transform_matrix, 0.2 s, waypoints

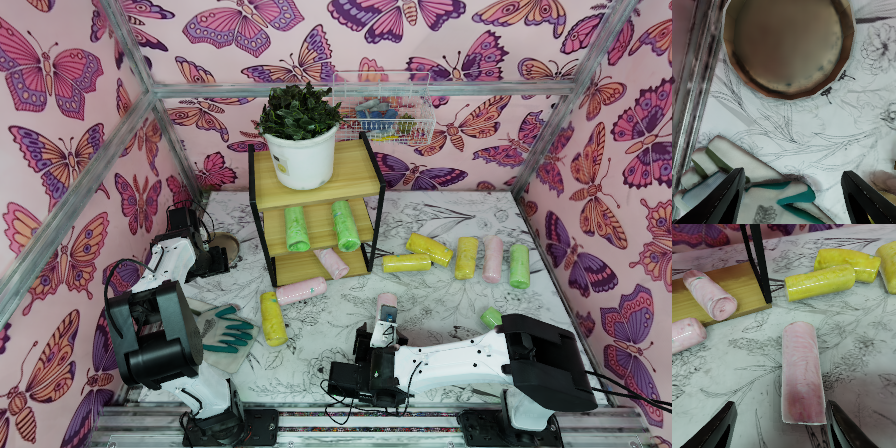R 184 -27 107, 86 -10 -51, -15 -99 -7, 65. L 349 415 107, 34 10 -93, 30 -95 0, 69. Camera -129 66 867, 64 1 -77, 0 -100 -1
right matrix: 0.495 -0.149 0.856 0.184 -0.132 -0.987 -0.095 -0.027 0.859 -0.066 -0.508 0.107; gripper: 0.065
left matrix: 0.891 0.300 0.339 0.349 0.281 -0.954 0.105 0.415 0.355 0.002 -0.935 0.107; gripper: 0.069

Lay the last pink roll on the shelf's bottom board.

right matrix: 0.464 -0.162 0.871 0.179 -0.072 -0.987 -0.145 -0.046 0.883 0.005 -0.470 0.100
left matrix: 0.892 0.301 0.338 0.349 0.282 -0.954 0.104 0.415 0.354 0.002 -0.935 0.108; gripper: 0.071
